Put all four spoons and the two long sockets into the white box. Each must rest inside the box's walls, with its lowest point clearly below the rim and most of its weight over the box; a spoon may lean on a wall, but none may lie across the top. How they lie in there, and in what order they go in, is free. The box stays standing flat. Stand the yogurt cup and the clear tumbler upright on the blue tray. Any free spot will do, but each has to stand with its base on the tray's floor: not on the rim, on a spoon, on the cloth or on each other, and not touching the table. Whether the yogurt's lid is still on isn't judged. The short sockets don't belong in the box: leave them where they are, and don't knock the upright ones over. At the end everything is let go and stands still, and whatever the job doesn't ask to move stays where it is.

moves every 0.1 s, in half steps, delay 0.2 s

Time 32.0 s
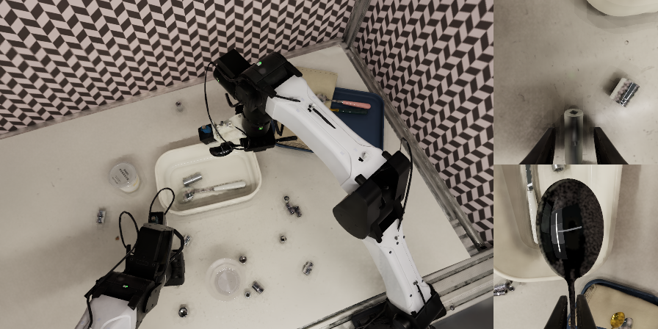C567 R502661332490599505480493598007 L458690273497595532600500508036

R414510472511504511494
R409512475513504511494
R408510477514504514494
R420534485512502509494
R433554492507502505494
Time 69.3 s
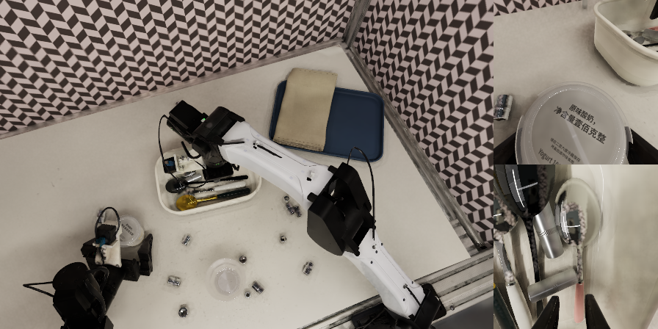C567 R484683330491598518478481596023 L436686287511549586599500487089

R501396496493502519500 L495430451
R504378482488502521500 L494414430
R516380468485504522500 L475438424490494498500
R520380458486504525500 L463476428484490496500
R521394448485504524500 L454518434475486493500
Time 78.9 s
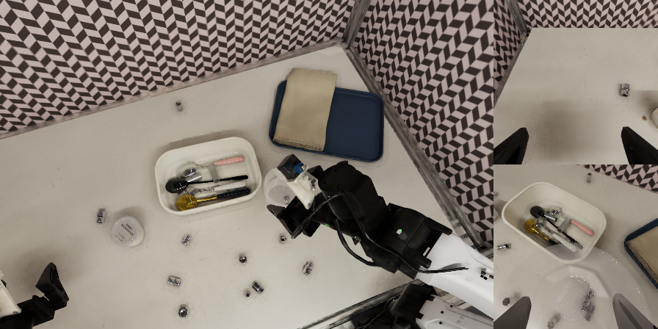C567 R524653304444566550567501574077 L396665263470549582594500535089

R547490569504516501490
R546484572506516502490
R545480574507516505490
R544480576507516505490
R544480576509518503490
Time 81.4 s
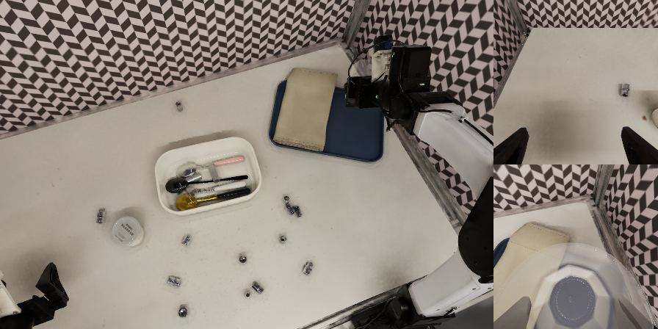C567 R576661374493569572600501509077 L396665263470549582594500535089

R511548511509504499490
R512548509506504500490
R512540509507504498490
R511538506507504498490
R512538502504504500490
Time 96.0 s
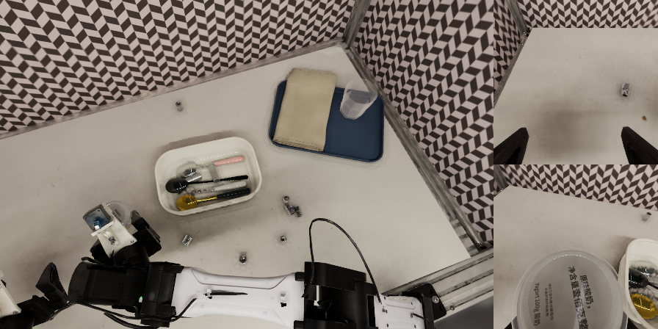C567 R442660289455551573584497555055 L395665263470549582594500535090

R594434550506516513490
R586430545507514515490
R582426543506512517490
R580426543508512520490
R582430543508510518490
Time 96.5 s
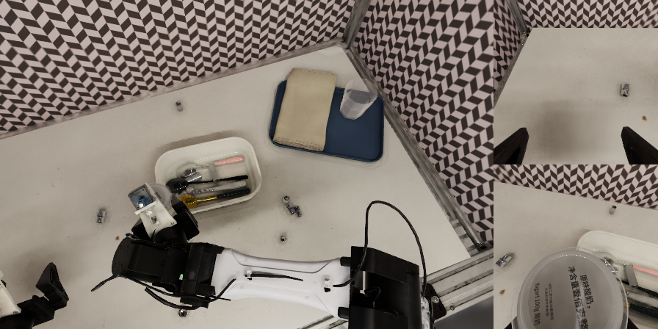C567 R461660298463553576588493547055 L395665263470549582594500535090

R580434543506510517490
R578438542507508515490
R575440539507506515490
R578444537505506515490
R576446537505504515490
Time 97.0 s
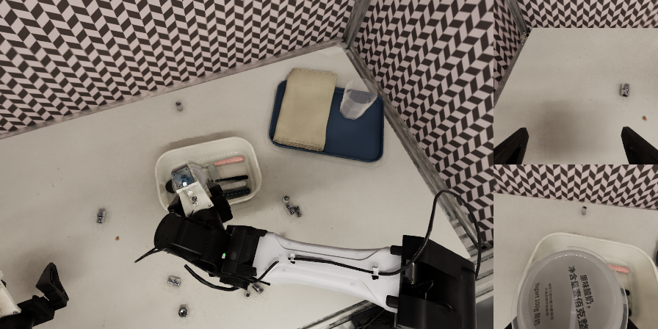C567 R479658307468552579591495540055 L395665263470549582594500535090

R576446537506504513490
R576448537508504514490
R577450535508504514490
R575452534508504514490
R574452536507504511490
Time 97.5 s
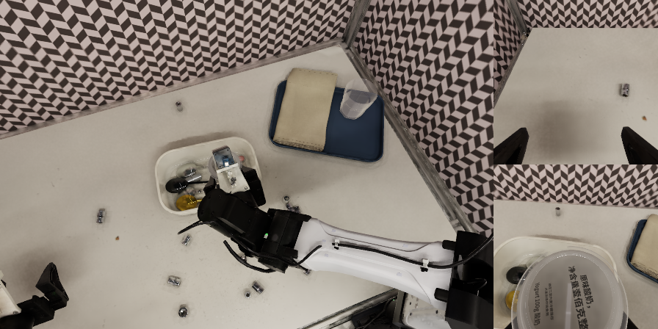C567 R496656315472552581594496535055 L395665263470549582594500535090

R572454535507504511490
R573456533508502512490
R575460532508502512490
R574460532509502510490
R570458535509502510490
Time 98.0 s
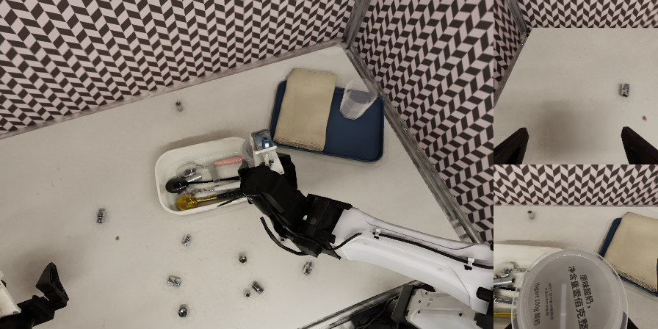C567 R513656323477552582596497528055 L395665263470549582594500535090

R568456534509500510490
R570458535509500510490
R569460532509500510490
R567460531510498508490
R567462531510498508490
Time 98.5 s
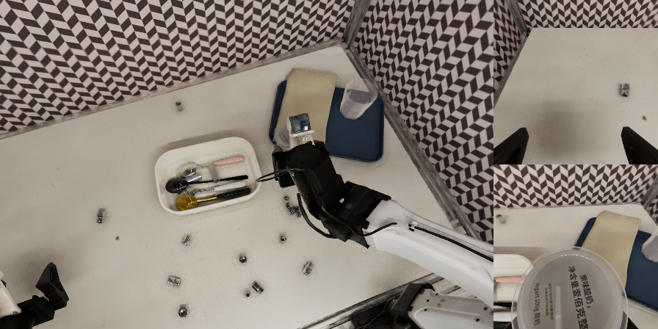C567 R530655331483553583598498522055 L395665263470549582594500535090

R567460531512498509490
R567460533512498509490
R565460533512498507490
R563458532514498507490
R563458532514496507490
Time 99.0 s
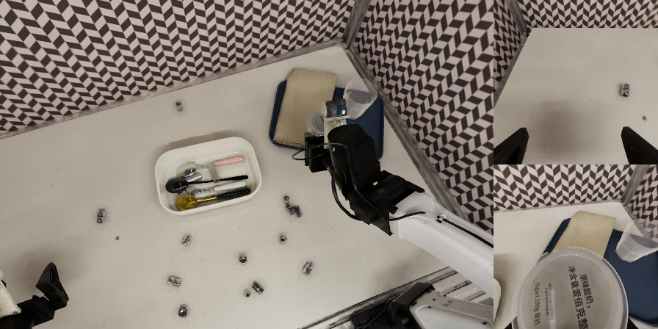C567 R547656339487554583599499516055 L395665263470549582594500535090

R563458532515496506490
R562456534515496506490
R560464535515496506490
R558470539516496504490
R556478540514498503490
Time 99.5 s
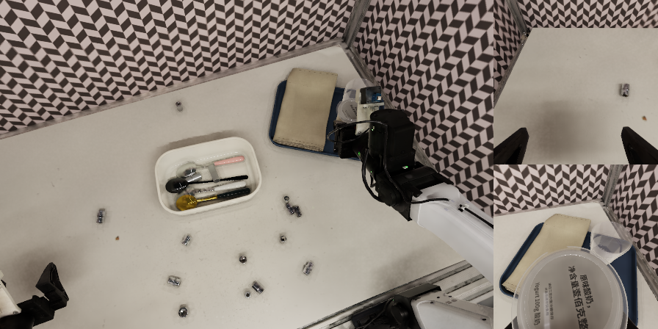C567 R564655346491554584599500510055 L395665263470549582594500535090

R533506532514494503490
R514526525515492501490
R500540517516490502490
R495550513515490501490
R493546514518492503490
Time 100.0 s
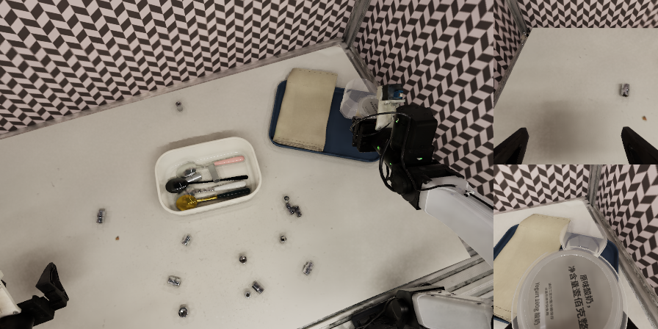C567 R574665350493555583600501507055 L395665263470549582594500535090

R494532517522494504490
R493504519525494503490
R492492521525496503490
R492484522525496503490
R493492519521496501490
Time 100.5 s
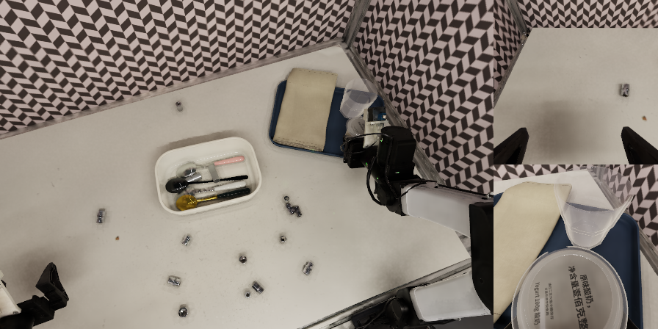C567 R574681349492556582600501509055 L395665263470549582594500535090

R494498511516496502490
R494494511515496501490
R494486511516496502490
R494484511516496502490
R495490507513496500490
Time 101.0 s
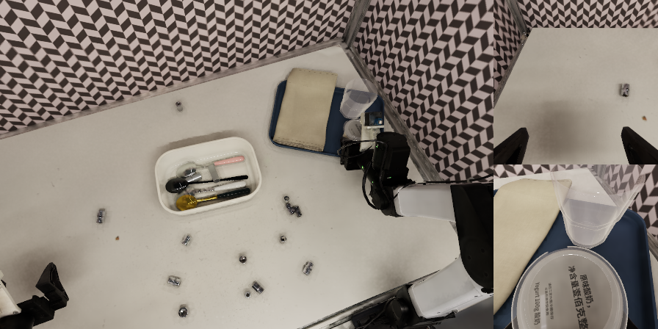C567 R574685350492553584600501509055 L395665263470549582594500535090

R494494504510496502490
R495498502508496501490
R496498500506496500490
R496498499
R496498494
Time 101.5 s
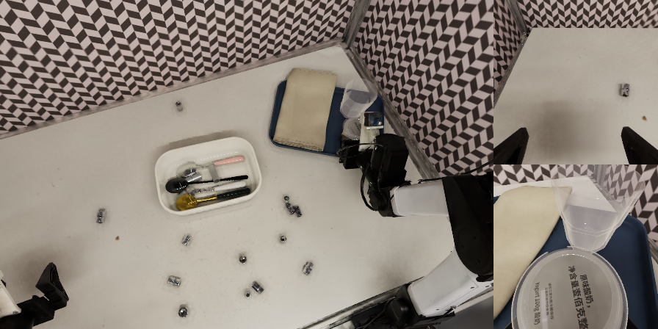C567 R574686352491549587600501509055 L395665263470549582594500535090

R496498494
R496498494
R496498494
R496498494
R497498497
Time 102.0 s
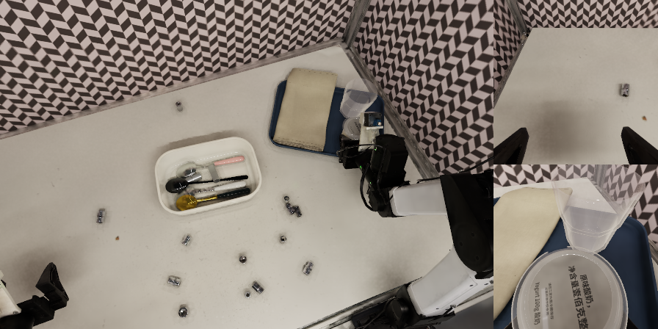C567 R574686352491548587600501510055 L395665263470549582594500535090

R497496497
R498498499
hold
hold
hold
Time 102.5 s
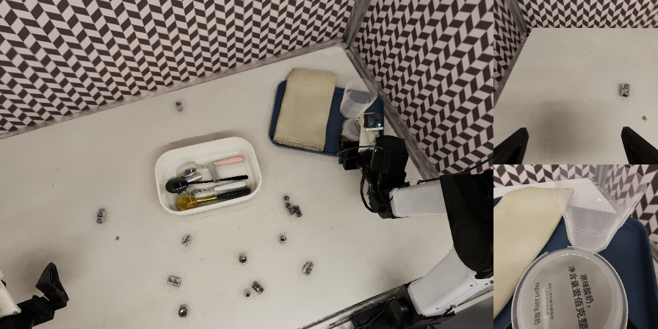C567 R573686352490548587599501511055 L395665263470549582594500535090

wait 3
R498498499500500500536
R498498499500500500536
R500498500500500500530
R502496501
R504494501
R502494501
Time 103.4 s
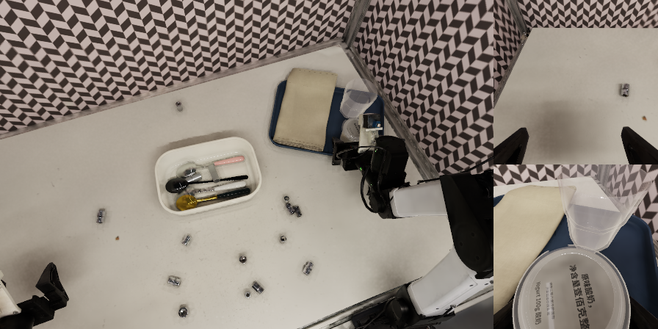C567 R573686351489549587599501512089 L395665263470549582594500535090

R504494501
R502496501
hold
R504460478
R507420458
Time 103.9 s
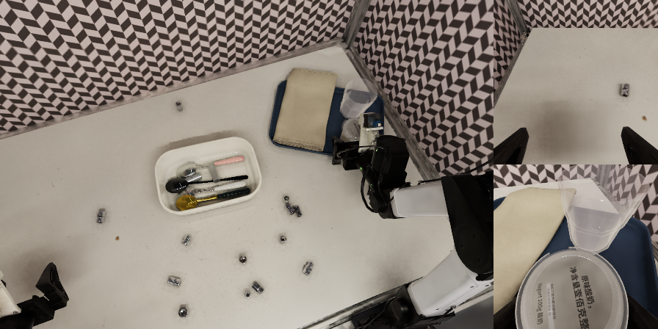C567 R573685351489548587599501512089 L395665263470549582594500535090

R508386443
R507382441
R507450452490500498500
R506514466479502499500
R504550484475500497500
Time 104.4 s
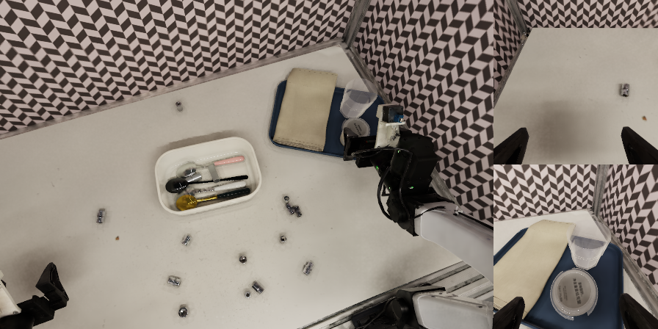C567 R574659343488538592599501512089 L395665263470549582594500535090

R503546493482500497500
R503528499488500498500
R502520501492502499500
R501512503
R500502504
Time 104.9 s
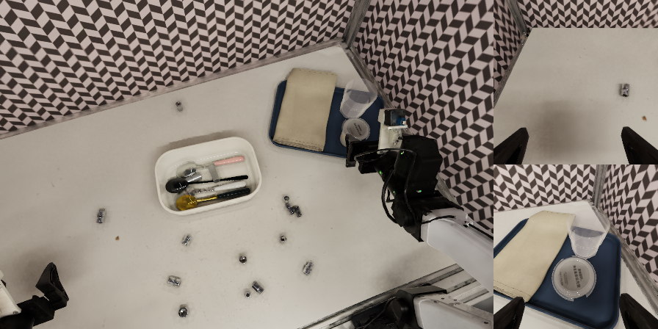C567 R574665340489548587599502512089 L395665263470549582594500535090

R502494507
R502490507
R500488506
R500492504
R501494503
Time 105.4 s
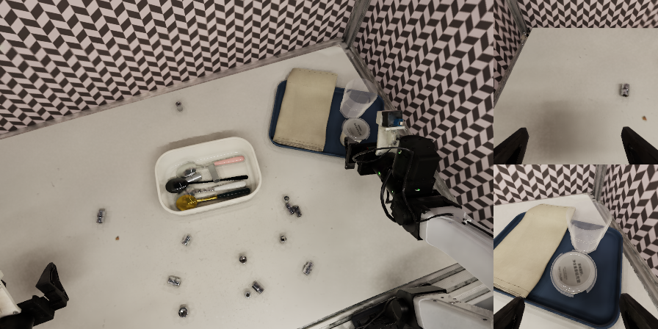C567 R574666341489549587599501511090 L395665263470549582594500535090

hold
hold
hold
hold
hold
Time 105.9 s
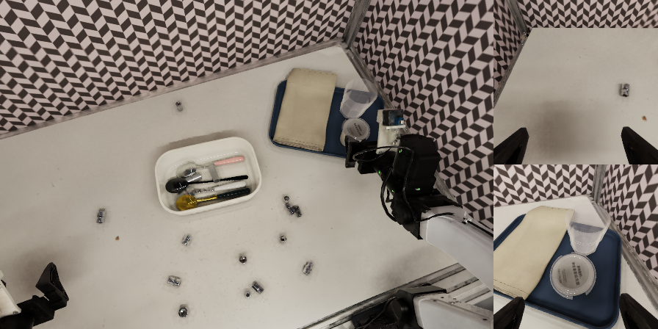C567 R574666341490549587599501511090 L395665263470549582594500535090

hold
hold
hold
hold
hold
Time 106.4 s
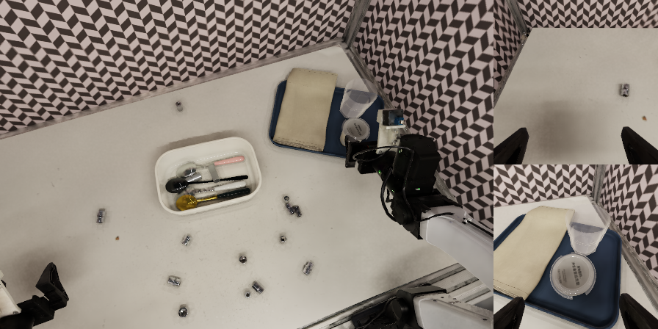C567 R574666341490549587599501511090 L395665263470549582594500535090

hold
hold
hold
hold
hold
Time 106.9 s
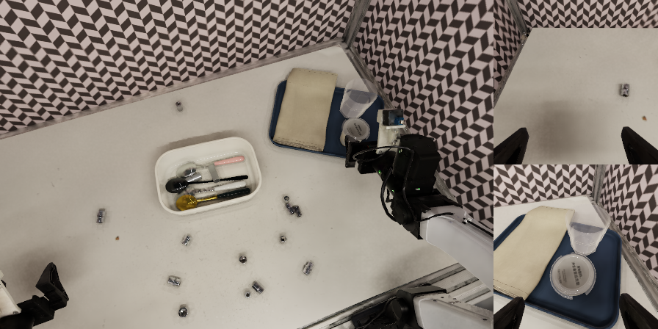C567 R574666341490549587599501511090 L395665263470549582594500535090

done
